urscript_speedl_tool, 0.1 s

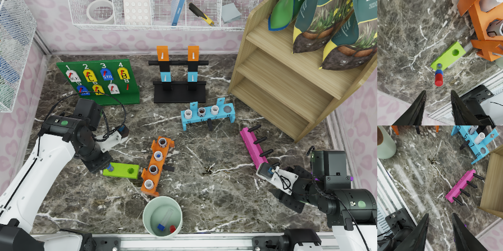R 243 723 145, -34 88 33, 47 -14 87, 42. L -259 764 224, 0 100 2, 65 1 -76, 42. Camera 896, 0 91 40, 100 -1 0

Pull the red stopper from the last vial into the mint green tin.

speedl(in_tool([-0.003, 0.013, 0.002, -0.05, -0.03, 0.05]), a=5) # right
rq_move(140) # right
speedl(in_tool([0.003, -0.020, 0.083, 0.05, -0.02, -0.02]), a=5) # left
rq_move(142) # left
